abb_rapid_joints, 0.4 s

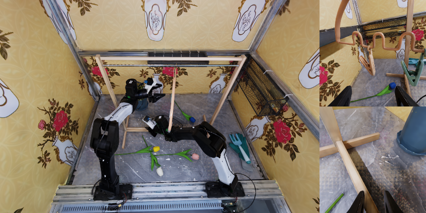R joints 47 126 74 21 -5 -12, 386 126 63, 53 67 -51, 83 -54 15, 29. L joints -14 113 89 23 61 11, 475 33 319, 26 -97 -2, -95 -25 -17, 66. Camera -129 62 894, 64 -2 -77, -2 -100 1
T_ROB_R: MoveAbsJ [47.2,125.6,73.7,21.0,-5.1,-12.1], vmax, fine, tool0;
T_ROB_R: g_MoveTo 29.3;
T_ROB_L: MoveAbsJ [-14.4,113.2,88.6,23.0,60.7,10.9], vmax, fine, tool0;
T_ROB_L: g_MoveTo 65.9;

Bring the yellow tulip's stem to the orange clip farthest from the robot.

T_ROB_R: MoveAbsJ [54.1,120.9,69.2,20.3,-0.6,-16.3], vmax, fine, tool0;
T_ROB_R: g_MoveTo 29.8;
T_ROB_L: g_MoveTo 66.2;
